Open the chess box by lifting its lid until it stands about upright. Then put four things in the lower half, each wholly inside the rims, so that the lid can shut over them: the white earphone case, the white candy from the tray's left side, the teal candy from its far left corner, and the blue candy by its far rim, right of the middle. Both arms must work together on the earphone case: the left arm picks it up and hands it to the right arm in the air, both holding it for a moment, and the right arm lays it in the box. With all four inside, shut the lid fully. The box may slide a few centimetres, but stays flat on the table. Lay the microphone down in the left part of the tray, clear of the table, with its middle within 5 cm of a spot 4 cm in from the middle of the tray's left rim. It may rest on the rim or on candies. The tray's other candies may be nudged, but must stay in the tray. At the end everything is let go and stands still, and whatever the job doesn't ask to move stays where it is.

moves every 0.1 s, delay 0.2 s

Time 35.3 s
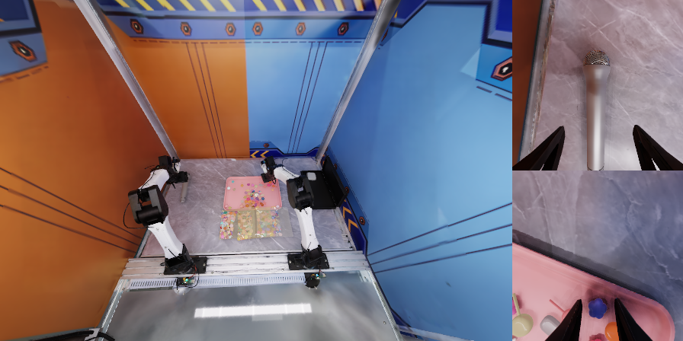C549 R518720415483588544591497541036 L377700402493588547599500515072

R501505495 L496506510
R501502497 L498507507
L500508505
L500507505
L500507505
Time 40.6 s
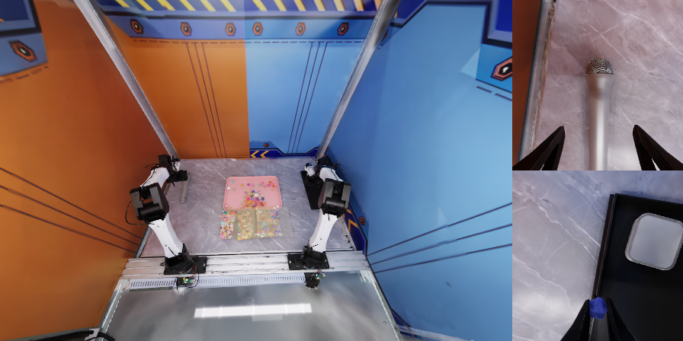C549 R594712401492592539598500519017 L376702405494588547599498515072

R520513519510498498500
R511514518508498498500
R505515515507498499500
R504511513506498500500
R504507511506498500500
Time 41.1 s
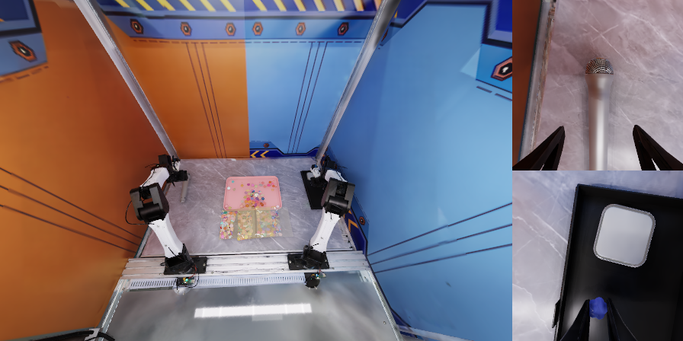C549 R600719402493591541598499518017 L376702405494588547599498515072

R504501511506498500516
R504497512506499499516
R504495513507499499511
R503496513506499499500
R503496512506499499500
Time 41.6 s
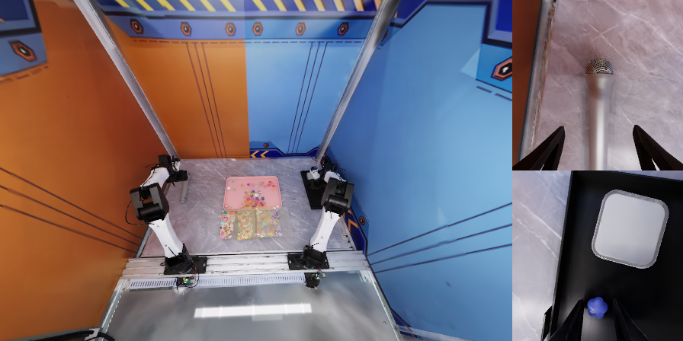C549 R600722401493591540598500519032 L376702405494588547599498515072

R503496512506499499500
R502496510505499500500
R502497508504499500500
R499491500500499501500
R498484495497499502500
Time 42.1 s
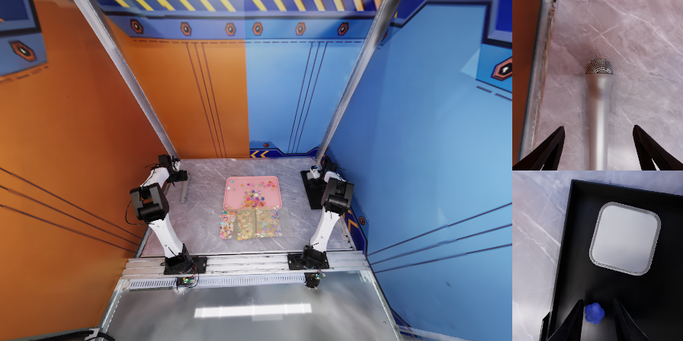C549 R600722404493589544598499519033 L376702405494588547599498515072

R497469495498499501500
R497455499
R486451504504497500500
R475449507507494499500
R463457506508492499500
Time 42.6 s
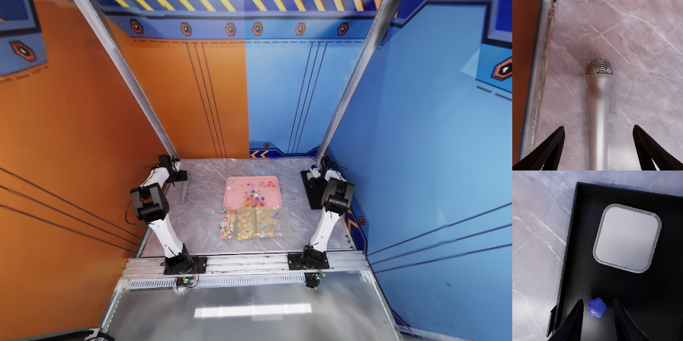C549 R599716403490590542598501520033 L376702405494588547599498515072

R454468505507490500500
R450480500505489501500
R452487498504490501500
R453486498504490501500
R454482500505490501500
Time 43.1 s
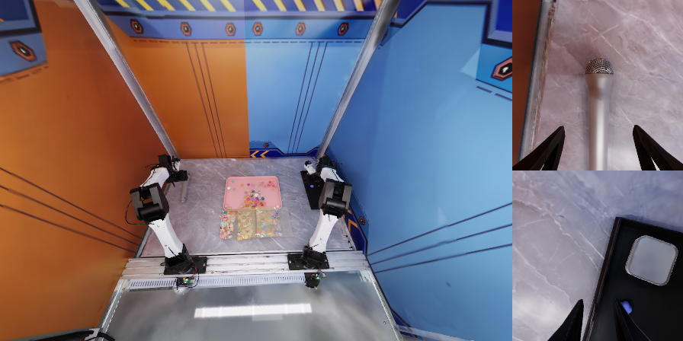C549 R583712403483589543594501533033 L376702405494588547599498515072

R454479501506490501500
R454480500507491501500
R453482499506491501500
R453483499506491502500
R453482501506491502500
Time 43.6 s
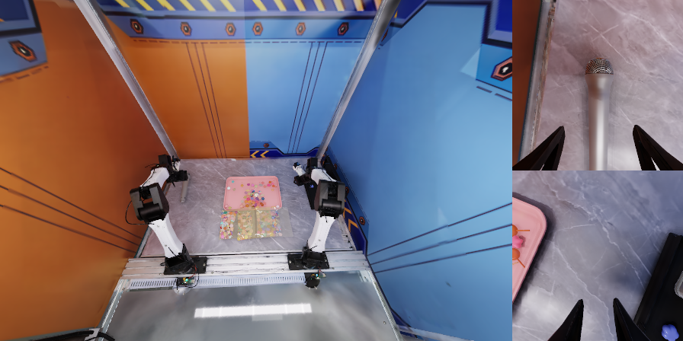C549 R565712401476587542588502547033 L376702405494588547599498515072

R454482500506492502500
R454482500505492502500
R453482499505492503500
R454483499505492503500
R454484498505492503500
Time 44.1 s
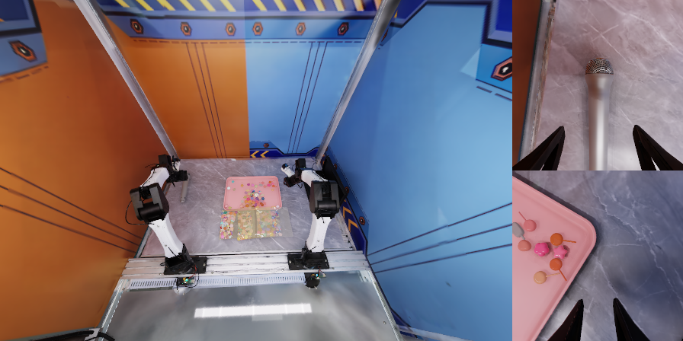C549 R548712401469586541581502558033 L376702405494588547599498515072

R454485498505492503500
R453486498504492503500
R453487498504492503500
R453488498503492503500
R453489500503492503500
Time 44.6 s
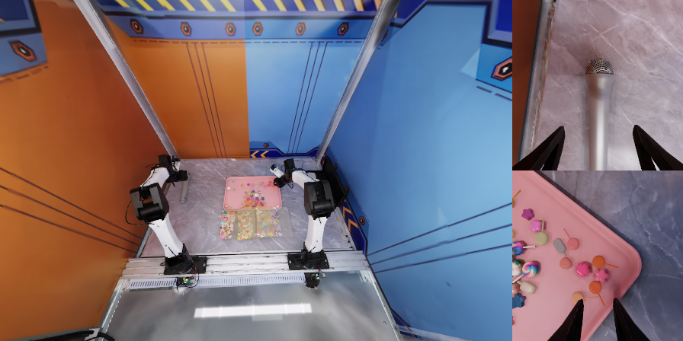C549 R531711398462584539573502569033 L376702405494588547599498515072

R453490502503492503500
R453491504503492503500
R453492503503492503500
R452492503503491503500
R452492502503491504500
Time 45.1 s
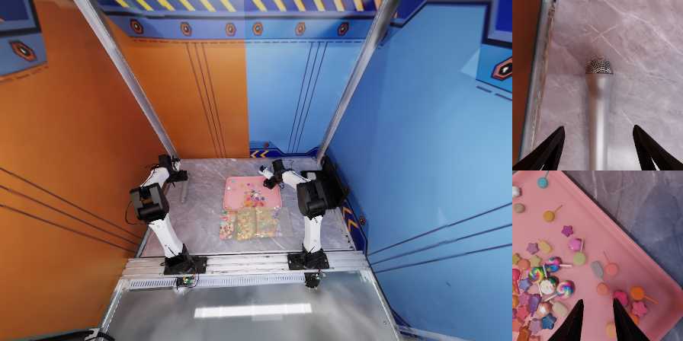C549 R512711396454582534562502579033 L376702405494588547599498515072

R452491502503491504500
R452491501503491503500
R452491501503491503500
R451491500503491503500
R452493498502491503500
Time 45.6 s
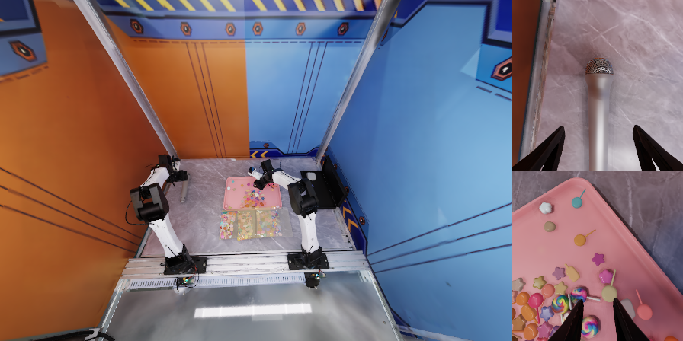C549 R496711396448580530552501586033 L376702405494588547599498515072

R453494497501490502500
R453495496501490502500
R454496495501490501500
R455498494500490501500
R458498494500490501500
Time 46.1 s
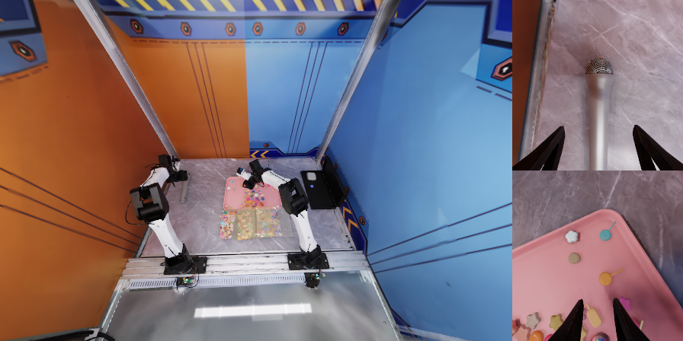C549 R478711395442578525540500592033 L376702405494588547599498515072

R469498494500492501500
R475498494500494500500
R478498495500495500500
R477497497501495501500
R479497496501495501500
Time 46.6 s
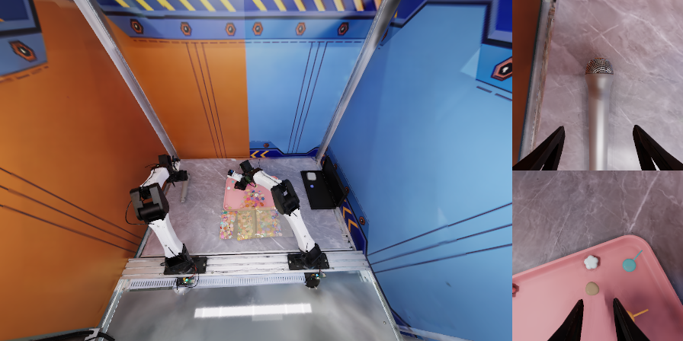C549 R465713394439577520531500595033 L376702405494588547599498515072

R484497495500496500500
R486495496500497500500
R487494498501497501500
R486494498501497501500
R486495498501497501500
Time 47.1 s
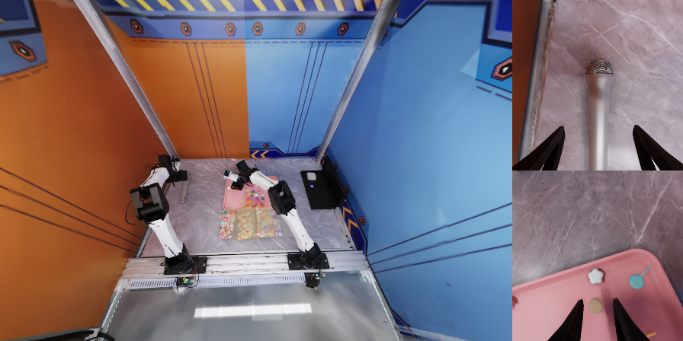C549 R460713394438576518528499596033 L376702405494588547599498515072

R485496498501497501500
R488496496
R491495496
R493494496
R494494497
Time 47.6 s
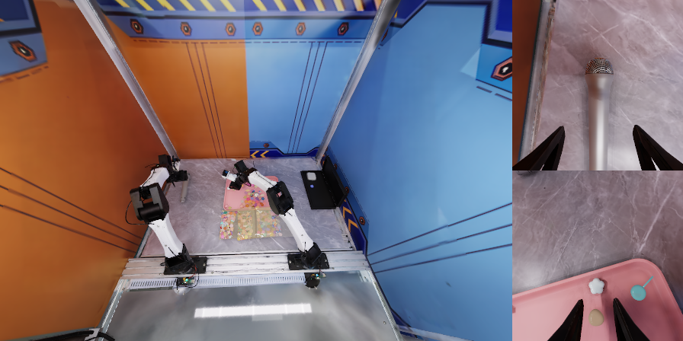C549 R458714394437575518526499597033 L376702405494588547599498515072

R494494497
R494495497
R495496497
R496497498
hold
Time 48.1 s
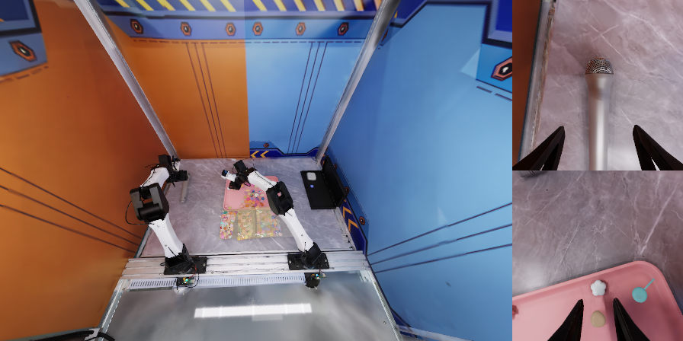C549 R456712394436575518525498597033 L376702405494588547599498515072

hold
hold
hold
R497507504
R494512506
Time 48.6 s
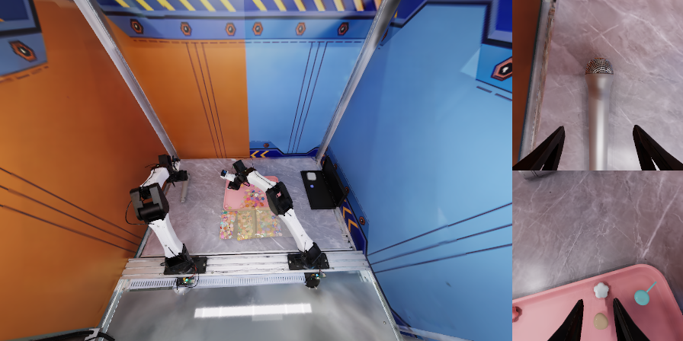C549 R456712393436575517524499597033 L376702405494588547599498515072

R495512506501501500500
R496513503
R495509503
R494508504
R495510504
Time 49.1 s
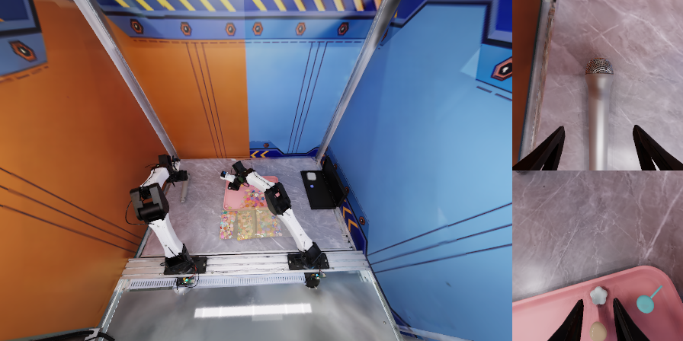C549 R454716394437575517524499597033 L376702405494588547599498515072

R496507505
R496504505
R496502505
R496503504502501501500
R497503504
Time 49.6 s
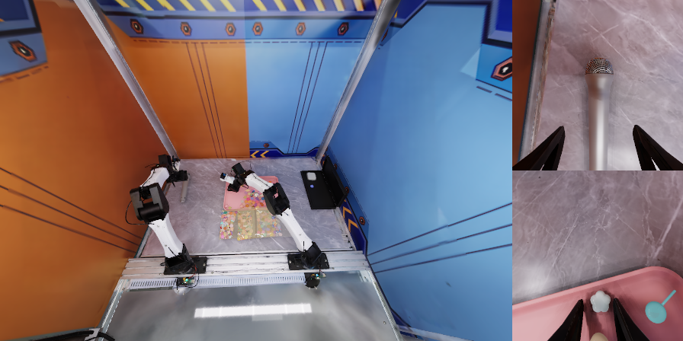C549 R454721394437576516524499597033 L376702405494588547599498515072

R498503503
R498501503
R499501503
R499501503
R498501503
R499501502
hold
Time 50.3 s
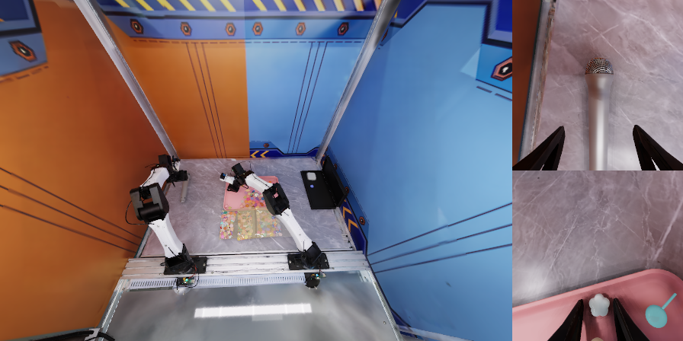C549 R453721395436575516524499597033 L376702405494588547599498515072

hold
hold
hold
hold
hold
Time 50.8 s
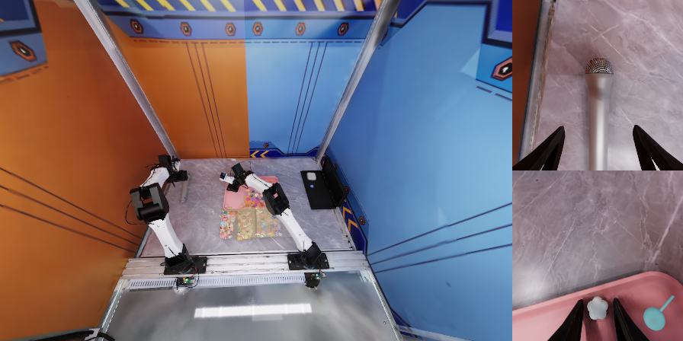C549 R453721395436575518524498597033 L376702405494588547599498515072

hold
hold
hold
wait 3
R501501499499500500479
R501500499499500499479
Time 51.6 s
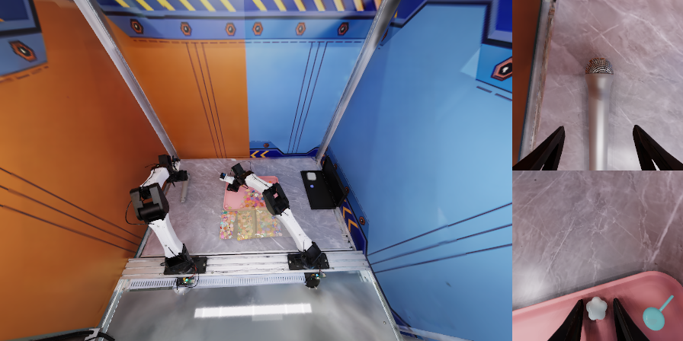C549 R452721395436575518525498597028 L376702405494588547599498515072

R501501498499500499488
R501500498499500499494
R501500498499500499494
R501501498499500499494
R501500498499500499504
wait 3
R502493498
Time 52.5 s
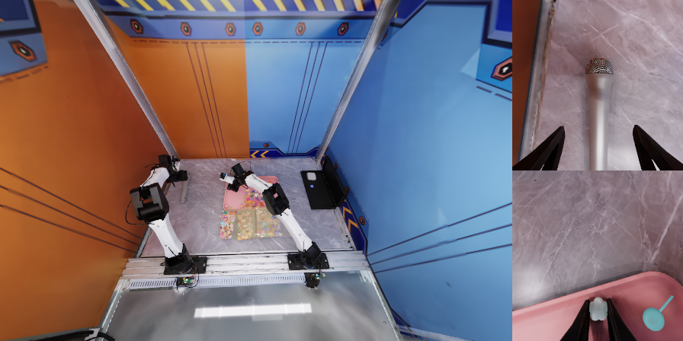C549 R453721395436575518525498597018 L376702405494588547599498515072

R504486496498500499500
R504471498
R504456500500500500500
R512449504503503502500
R520446508506505505500
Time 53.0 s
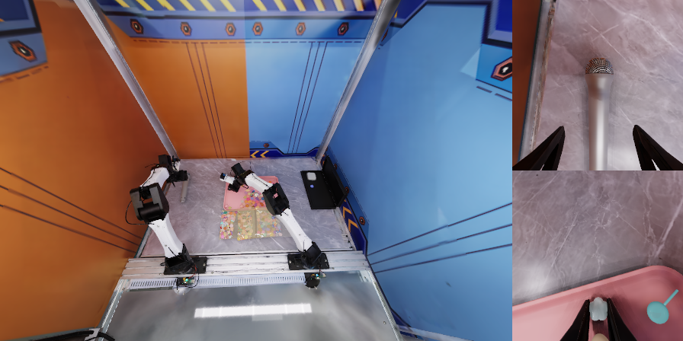C549 R455719393440579514525502597018 L376702405494588547599498515072

R532455507507508505500
R540460513508510506500
R542465519510512507500
R541469522511512507500
R539470521512512507500
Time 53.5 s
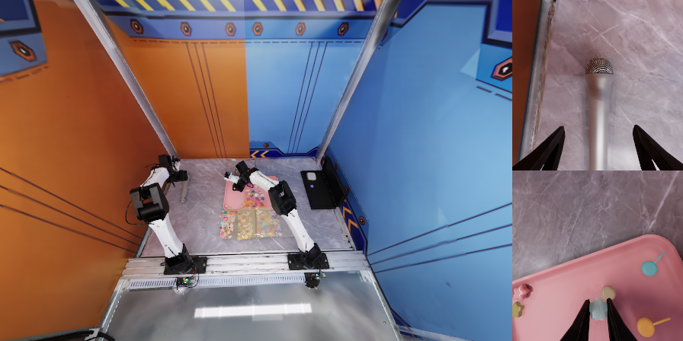C549 R470714390444581516534505594018 L376702405494588547599498515072

R537468521513511508500
R537467521513511508500
R538467521513512507500
R539468520513512507500
R540470519512512506500
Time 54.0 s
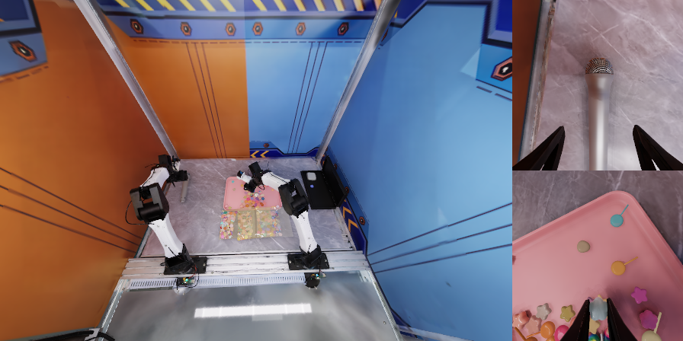C549 R486714390447581524546504589018 L376702405494588547599498515072

R541472518512511506500
R541472518512511505500
R542474517512511505500
R542474516512511504500
R542474516512511504500
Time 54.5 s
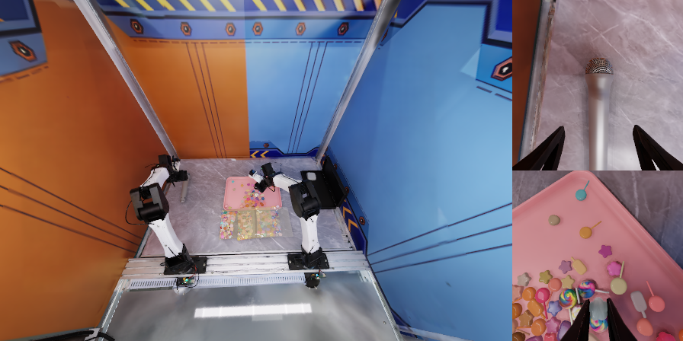C549 R504713391450580533558503581018 L376702405494588547599498515072

R543475515511511504500
R544476515511510503500
R544477514511510503500
R544478513511510502500
R544478512511510502500
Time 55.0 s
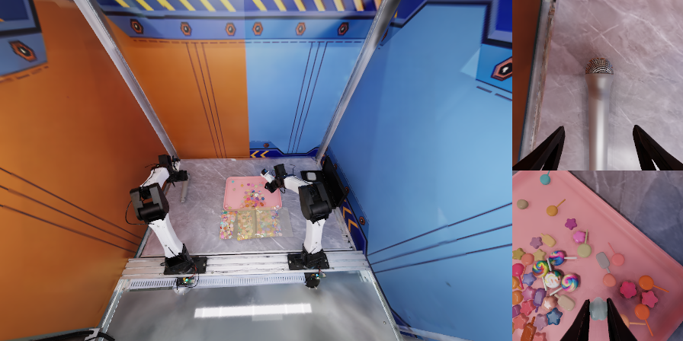C549 R522712392456580540570503571018 L376702405494588547599498515072

R544478513511509502500
R545478513511509501500
R545479512511509501500
R544479511511508501500
R544480510511508501500
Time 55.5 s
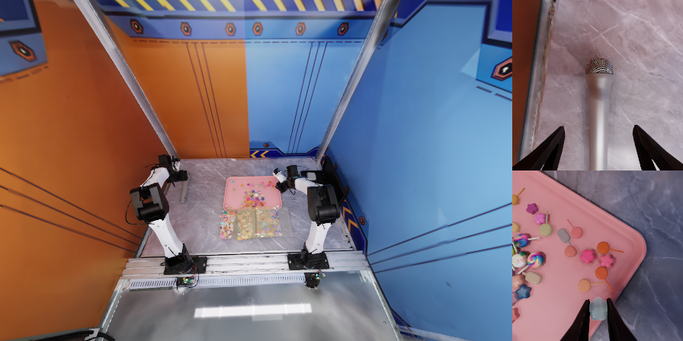C549 R540712393463581546580503559018 L376702405494588547599498515072

R545480511512508500500
R544480510512507500500
R544479511511507500500
R544479511511507500500
R545479510511507499500
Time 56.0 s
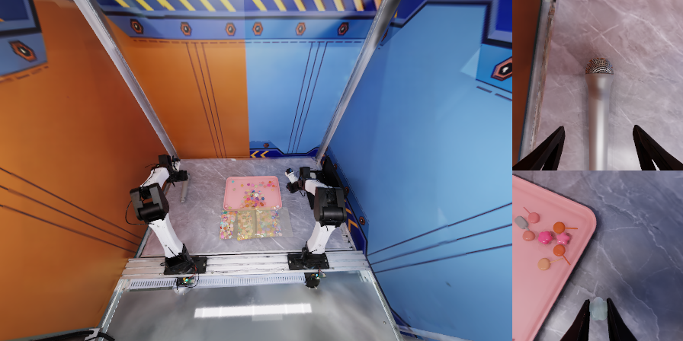C549 R560713393471581552589503545018 L376702405494588547599498515072

R545479510511507499500
R545480510511507499500
R546480510510507498500
R547481511510507498500
R547481513510507498500
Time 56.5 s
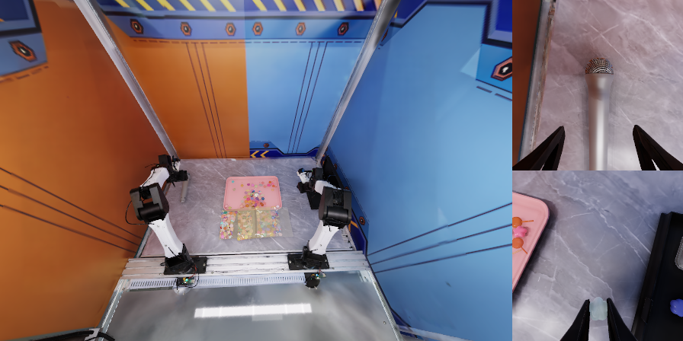C549 R578713393479580556595502532018 L376702405494588547599498515072

R549481514510507498500
R534484514509504498500
R532491514509503497500
R534495515510503497500
R532503516511502496500
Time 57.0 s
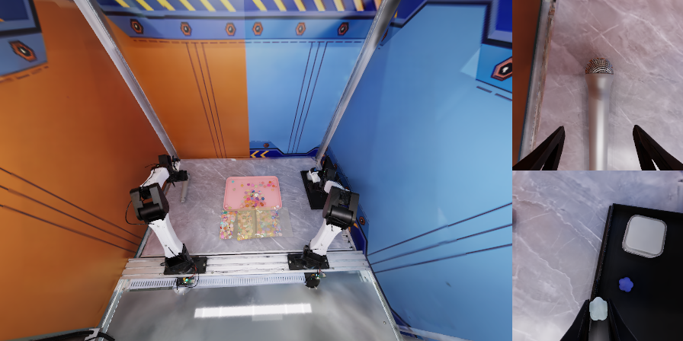C549 R592712394486579559598502521018 L376702405494588547599498515072

R531508517511502496500
R521509516511499496500
R512510514509498496500
R508507510508498497500
R507505507507498498500
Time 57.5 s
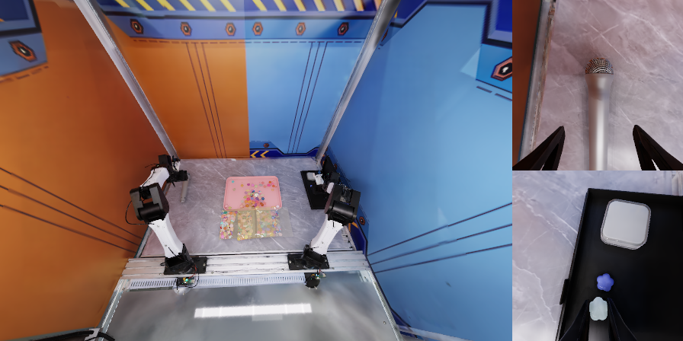C549 R599720395488579561598501517018 L376702405494588547599498515072

R507500507507498498516
R507496507507498498516
R506495507506498498510
R506495506506498498500
R506495506506498498500
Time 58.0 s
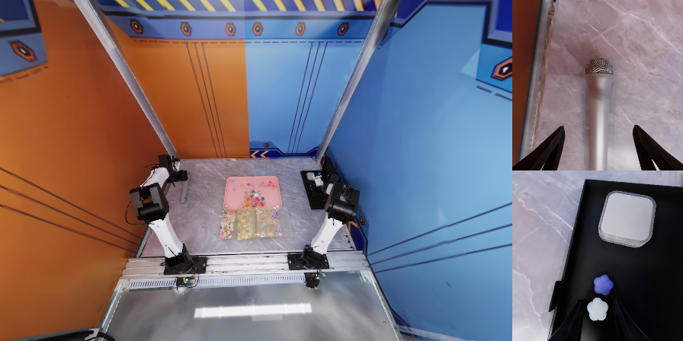C549 R599722395488578561598501518033 L376702405494588547599498515072

R506495506506499498500
R505496506506499498500
R503496505505499498500
R499490501501499500500
R497484496498500501500
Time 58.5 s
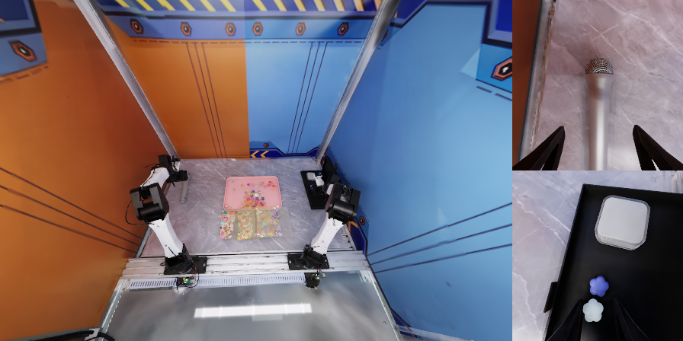C549 R601722396489576564598499519033 L376702405494588547599498515072

R497470496
R498454500
R489447507503500498500
R478449513506500497500
R464465511504499498500
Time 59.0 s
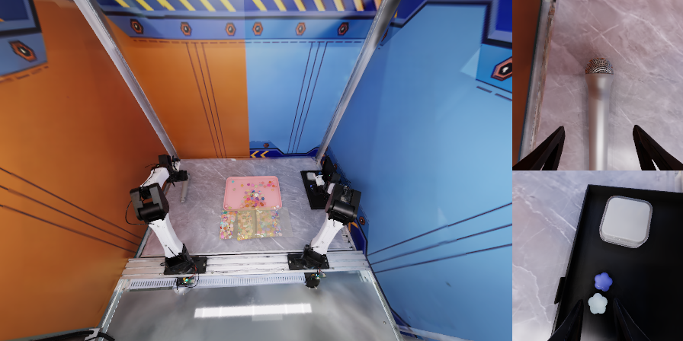C549 R600716395487577562598501519033 L376702405494588547599498515072

R456479509502498499500
R457489505500499500500
R460492503500500500500
R461488505502501499500
R461485507503501498500
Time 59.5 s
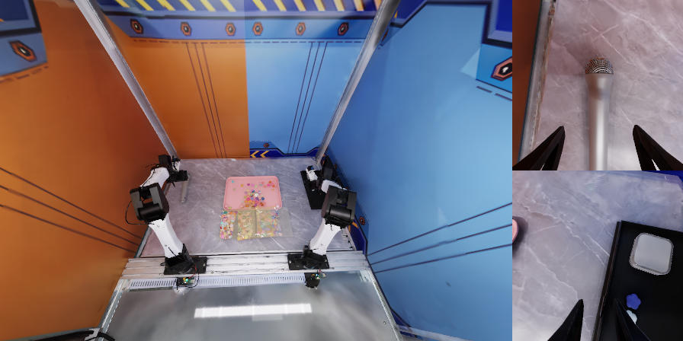C549 R583711398482576563596500527033 L376702405494588547599498515072

R460484508504501498500
R461484509504501498500
R461486507503501499500
R461486507503501499500
R461486507503501499500
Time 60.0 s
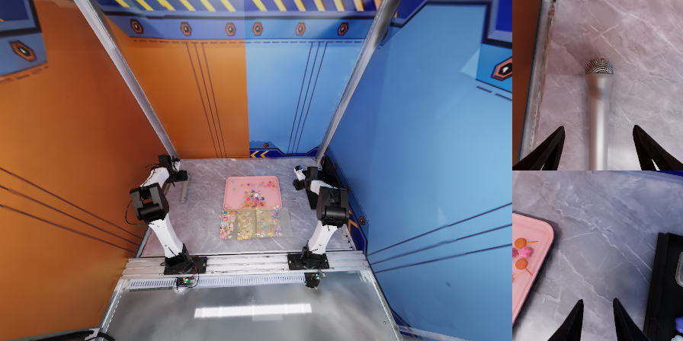C549 R564711399478576561594500534033 L376702405494588547599498515072

R461487507503501499500
R461487508503501499500
R461488509503501499500
R461488511503501500500
R461489514503501500500
